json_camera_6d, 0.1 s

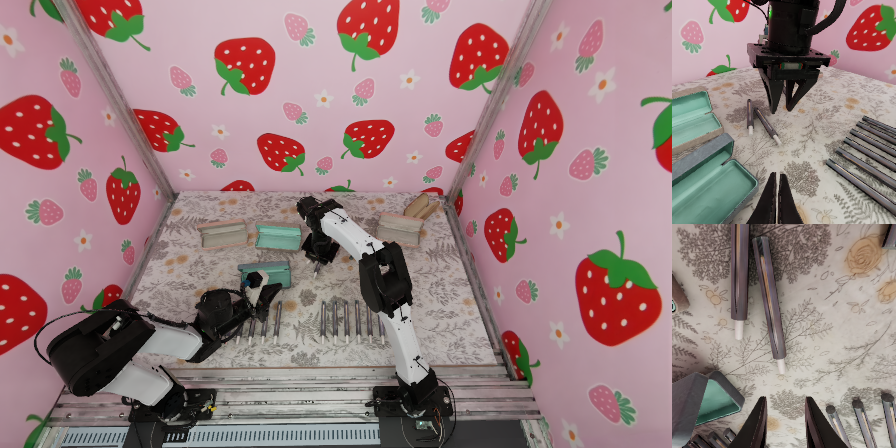R -54 121 959, -10 61 79, 91 37 -17, 29. L -168 183 857, 70 -39 60, 70 55 -46, 3. Camera 893, 3 -65 -76
{"right": {"position": [-0.054, 0.121, 0.959], "rotation": [0.390, -0.703, 0.594, 0.915, 0.368, -0.165], "gripper": 0.029}, "left": {"position": [-0.168, 0.183, 0.857], "rotation": [0.148, -0.736, -0.661, 0.699, 0.551, -0.456], "gripper": 0.003}}

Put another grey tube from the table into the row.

{"right": {"position": [-0.052, 0.106, 0.972], "rotation": [0.462, -0.695, 0.550, 0.881, 0.429, -0.199], "gripper": 0.029}, "left": {"position": [-0.168, 0.183, 0.857], "rotation": [0.148, -0.735, -0.661, 0.698, 0.551, -0.457], "gripper": 0.003}}
